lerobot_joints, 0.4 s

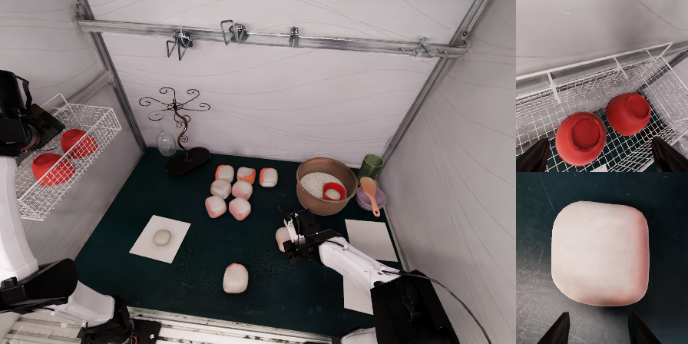R joints 26 84 45 -28 0 1, 283 -171 44, 35 15 -92, 41 -91 0, 50. L joints 22 87 132 -81 -24 -37, 275 492 455, 53 65 -54, 85 -45 29, 90. Camera -91 -58 804, 69 4 -72, 10 -99 4
{"right_j1.pos": 26.0, "right_j2.pos": 83.7, "right_j3.pos": 44.7, "right_j4.pos": -28.3, "right_j5.pos": 0.2, "right_j6.pos": 1.3, "right_grip.pos": 53, "left_j1.pos": 22.2, "left_j2.pos": 87.2, "left_j3.pos": 131.8, "left_j4.pos": -80.9, "left_j5.pos": -24.1, "left_j6.pos": -36.5, "left_grip.pos": 95}

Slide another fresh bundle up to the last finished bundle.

{"right_j1.pos": 26.2, "right_j2.pos": 91.5, "right_j3.pos": 48.7, "right_j4.pos": -22.6, "right_j5.pos": 0.9, "right_j6.pos": 3.0, "right_grip.pos": 53, "left_j1.pos": 13.4, "left_j2.pos": 84.4, "left_j3.pos": 129.7, "left_j4.pos": -83.4, "left_j5.pos": -25.6, "left_j6.pos": -34.9, "left_grip.pos": 94}
